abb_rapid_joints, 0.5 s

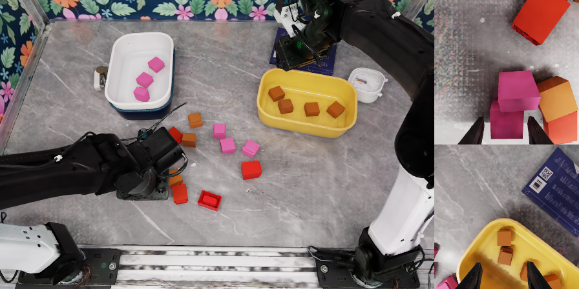R joints 18 107 94 -50 -3 -6, 438 -162 154, 41 19 -89, 42 -91 0, 49. L joints -50 76 37 -41 -11 -52, 166 151 28, 24 0 -97, 2 -100 1, 49. Camera -90 -6 701, 48 1 -88, 1 -100 -1
T_ROB_R: MoveAbsJ [17.8,106.8,94.3,-49.7,-3.4,-6.4], vmax, fine, tool0;
T_ROB_R: g_MoveTo 48.9;
T_ROB_L: MoveAbsJ [-50.2,76.0,37.1,-41.4,-10.8,-51.8], vmax, fine, tool0;
T_ROB_L: g_MoveTo 49.0;

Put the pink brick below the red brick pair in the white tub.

T_ROB_R: MoveAbsJ [17.8,105.5,93.9,-50.8,-4.1,-6.9], vmax, fine, tool0;
T_ROB_R: g_MoveTo 50.2;
T_ROB_L: MoveAbsJ [-49.9,76.6,37.1,-41.2,-10.7,-51.6], vmax, fine, tool0;
T_ROB_L: g_MoveTo 0.0;
